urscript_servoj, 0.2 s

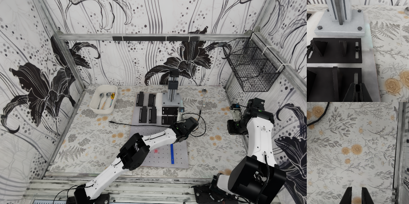R joints -32 74 66 -65 -8 -23, 242 -427 174, 34 -4 -94, -12 -99 0, 12. L joints -61 155 130 -20 -43 -37, 413 -204 47, 86 -11 -50, -12 -99 2, 8. Camera -128 -11 869, 65 -3 -76, -7 -100 -2
servoj([-0.5546, 1.2900, 1.1533, -1.1279, -0.1430, -0.4089]) # right
rq_move(220) # right
servoj([-1.0712, 2.7074, 2.2628, -0.3425, -0.7591, -0.6432]) # left
rq_move(231) # left

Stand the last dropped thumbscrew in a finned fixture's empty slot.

rq_move(221) # right
servoj([-1.0718, 2.7262, 2.2584, -0.3497, -0.7551, -0.6443]) # left
rq_move(241) # left
